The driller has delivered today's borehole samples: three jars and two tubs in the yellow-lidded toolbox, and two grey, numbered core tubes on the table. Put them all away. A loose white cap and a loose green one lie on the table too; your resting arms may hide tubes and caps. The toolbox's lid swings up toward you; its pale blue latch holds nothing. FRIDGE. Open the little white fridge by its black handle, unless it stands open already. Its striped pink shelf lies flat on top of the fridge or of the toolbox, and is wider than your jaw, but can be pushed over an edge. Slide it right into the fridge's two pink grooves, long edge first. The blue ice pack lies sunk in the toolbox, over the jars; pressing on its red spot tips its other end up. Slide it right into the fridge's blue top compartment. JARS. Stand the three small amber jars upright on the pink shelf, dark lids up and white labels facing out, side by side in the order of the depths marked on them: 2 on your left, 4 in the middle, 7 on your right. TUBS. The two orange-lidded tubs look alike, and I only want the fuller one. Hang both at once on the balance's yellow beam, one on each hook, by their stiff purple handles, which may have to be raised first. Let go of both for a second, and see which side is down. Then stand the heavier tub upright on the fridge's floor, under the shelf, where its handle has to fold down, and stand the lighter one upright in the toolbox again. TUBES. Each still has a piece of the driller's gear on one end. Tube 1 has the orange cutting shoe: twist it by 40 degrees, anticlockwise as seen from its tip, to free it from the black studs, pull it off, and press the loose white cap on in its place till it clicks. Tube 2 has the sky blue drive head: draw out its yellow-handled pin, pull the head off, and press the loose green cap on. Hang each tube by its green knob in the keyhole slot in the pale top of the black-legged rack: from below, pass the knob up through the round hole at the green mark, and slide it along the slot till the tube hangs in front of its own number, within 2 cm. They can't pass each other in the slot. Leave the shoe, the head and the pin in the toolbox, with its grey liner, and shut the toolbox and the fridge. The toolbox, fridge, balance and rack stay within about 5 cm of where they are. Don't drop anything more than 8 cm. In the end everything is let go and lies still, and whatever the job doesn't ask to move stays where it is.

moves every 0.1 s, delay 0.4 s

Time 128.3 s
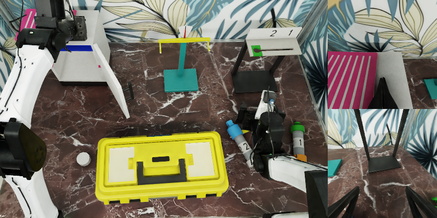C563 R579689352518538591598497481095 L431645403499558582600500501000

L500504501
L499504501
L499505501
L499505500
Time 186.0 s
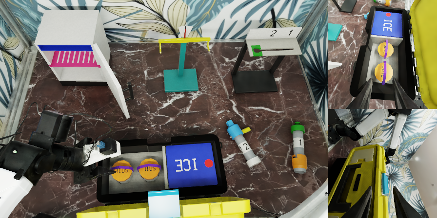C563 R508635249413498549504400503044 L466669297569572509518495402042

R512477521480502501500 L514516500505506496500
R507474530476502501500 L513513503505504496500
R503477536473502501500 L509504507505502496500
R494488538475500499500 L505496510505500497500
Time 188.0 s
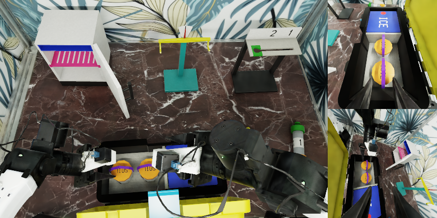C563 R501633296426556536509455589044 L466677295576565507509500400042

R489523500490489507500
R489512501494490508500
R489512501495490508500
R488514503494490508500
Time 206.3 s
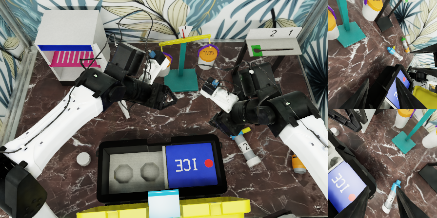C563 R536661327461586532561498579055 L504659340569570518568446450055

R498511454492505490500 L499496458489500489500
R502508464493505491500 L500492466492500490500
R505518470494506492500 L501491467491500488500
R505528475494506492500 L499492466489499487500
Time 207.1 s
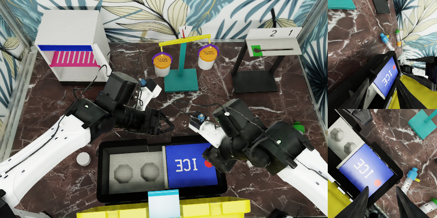C563 R532666304473593523563499578055 L502665320577564506562428469055

R500499502 L494486481481498482500
L495488487486498484500
L498492490491500487500
L500493492496501490500
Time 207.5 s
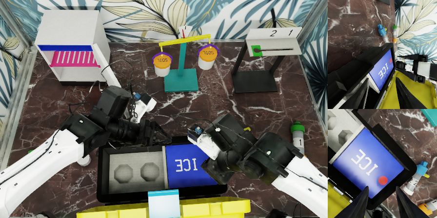C563 R532672299477595520565499576055 L501667311582557499556419483055

L500493494498502492500
L499495495499502493500
L498498496499501494500
L497501495499501494500
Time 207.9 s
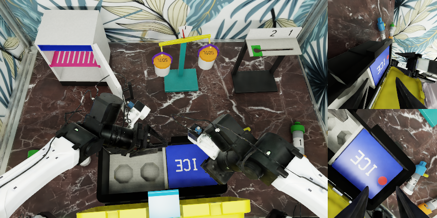C563 R533672299478595521565498576055 L499669308588547494547412500055

L498501495499501495500
L499497496500502495500
L499494497501502496500
L499494497501502497500
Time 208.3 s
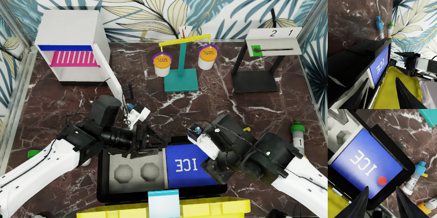C563 R533672299478595522565498576055 L499670307590544493544410502055

L499495497501502497500
L498496497501502497500
L499496497
L499497498
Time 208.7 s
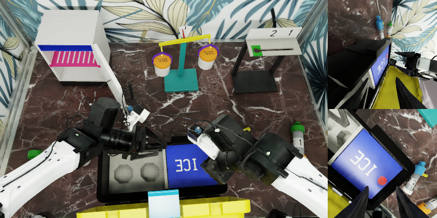C563 R533672299478595522565498576055 L499671307591542493542409503055

L500497498
L499497499
L499498499
hold
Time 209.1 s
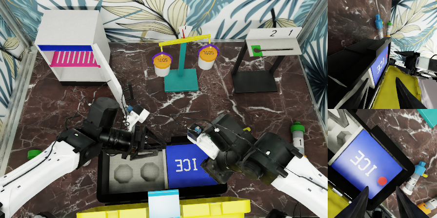C563 R532672299478595522565498576055 L499670307591540492541409503055

hold
hold
hold
hold
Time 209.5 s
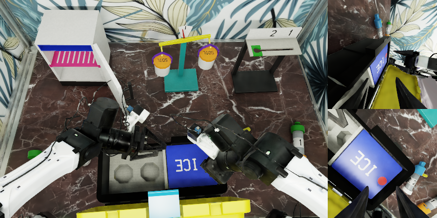C563 R532672299478595522565498576055 L499670306591540491540408503055

R499507501497500498460
R499513503495501496460
R500513503495501496464
R501512502496501497484
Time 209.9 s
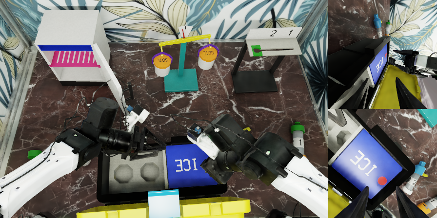C563 R533672299479595521565498576055 L499669306592539492540408502055

R501509502496501498500
R501508502497501498500
R501508502497501498500
R501507501497501498500
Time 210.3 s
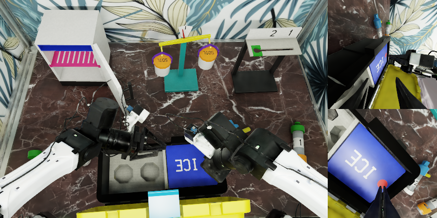C563 R532675300483597517565498576002 L499669306592539492540408502055

R502507501497501498500
R502508501497501498500
R503508501497501498500
R503510501497501498500
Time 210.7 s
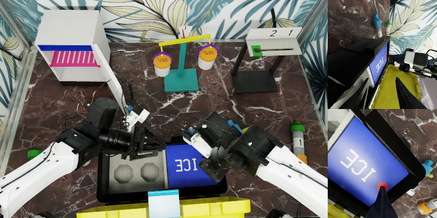C563 R532678300486598514565499576000 L499669306592539492540408502055

R503510501497501498500
R503508501497501499500
R502506501
R502505501
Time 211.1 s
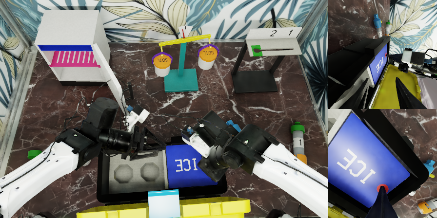C563 R532679300487598512565499576000 L499669306592539492540408502055

R502505501
R502505501
R502505500
R501504500
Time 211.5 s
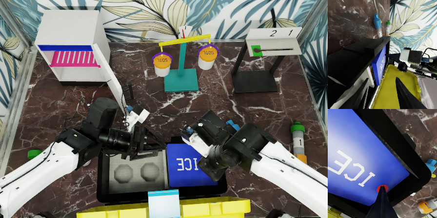C563 R532680300489599511565499576000 L499669306592539492540408502055

R501504500
R501504500
R501504500
R501503500
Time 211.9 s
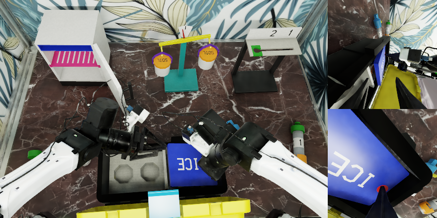C563 R532680300488599510566501575000 L499669306592539492540408502055

hold
hold
L507503500498501501500
L514505500498503502500
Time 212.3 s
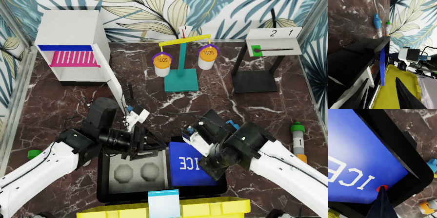C563 R532681300488599510566501575000 L499669306592539492540408502055

L514505501498503501500
L517506501497504501500
L517504502498504501500
L518502502499504501500
L514502502499503501500
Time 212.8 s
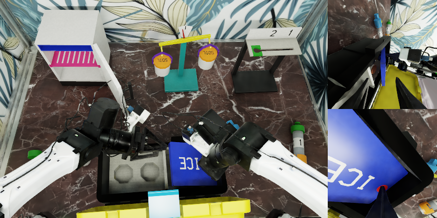C563 R532681300488599510566501575000 L500670306591540490541409502055

L512503501498503501500
L511504501498503501500
L513505500498503501500
L513507498497503502500
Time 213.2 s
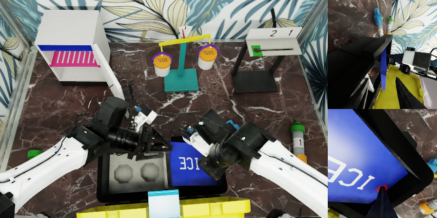C563 R532681300488599510566501575000 L504672306590541486541409502055

L513508498497503502500
L510508500497502502500
L507508501497501502500
L505508501497501502500
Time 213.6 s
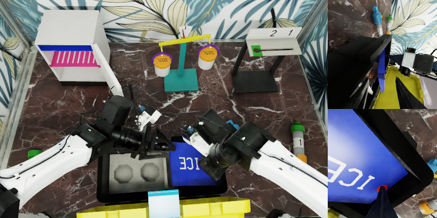C563 R532681300488599510566501575000 L506672306590541484541409501055

L505508501497501502500
L505508500497501502500
L505508500498500502500
L503508500498500503500
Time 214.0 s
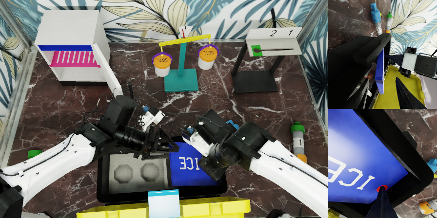C563 R532681300488599510566501575000 L508672305590540482541409501055

L501508500498499503500
L500508500497499503500
L498508499497499503500
L498508499497499503500
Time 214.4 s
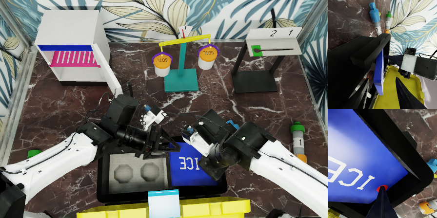C563 R532681300488599510566501575000 L509672305590540481540409500055

L498508498497499503500
L498507498498499503500
L498507498498499503500
L498507498498499503500
L498507499498499502500
L498507499498499502500
L498507498498499502500
L498507498498499503460
L498507498498499503460
L499500498500500500469
L500496498501501498489
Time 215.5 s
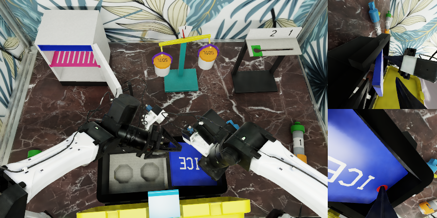C563 R532681300488599510566501575000 L509672306590539481540408500055

L499497498500501499493
L499498498500500500494
L498498498500500500494
L498499499
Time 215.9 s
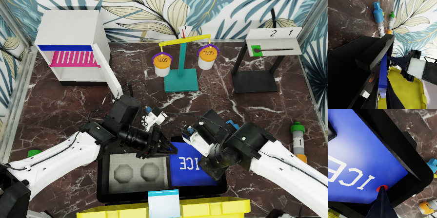C563 R532681300488599510566500575000 L509674306589542481543410503013

L499498499
R500486500 L499498499
R500471500 L499498499
R500468500 L499498499
R508453503504495500500 L497485500
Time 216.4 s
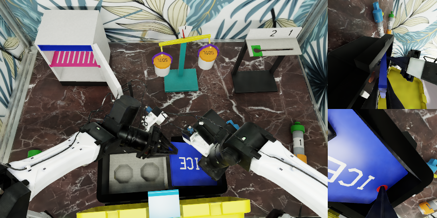C563 R532681300488599510566500575000 L509674306589541481543410502013

R519445503506490498500 L496473500
R527447506508485497500 L494459500
R531454506510481497500 L493450499
R528468501508482496500 L494453499501502497490
R522473498508481497500 L492445499503502493490
